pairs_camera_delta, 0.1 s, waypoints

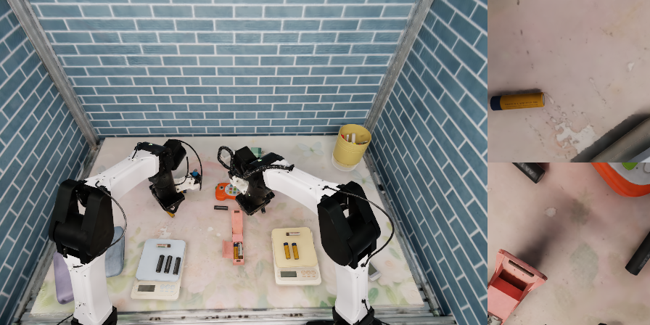R 23 144 896, -11 53 84, 78 -47 41, 29. L -228 144 903, -2 67 75, 65 57 -50, 22. Camera 866, 1 -66 -75

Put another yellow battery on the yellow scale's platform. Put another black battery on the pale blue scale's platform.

R: position x=+21 y=-34 z=+3 rotation rx=+2.0 ry=-9.0 rz=-6.3 grip=+1 | L: position x=+31 y=-6 z=+15 rotation rx=-0.4 ry=+6.7 rz=+7.3 grip=+1
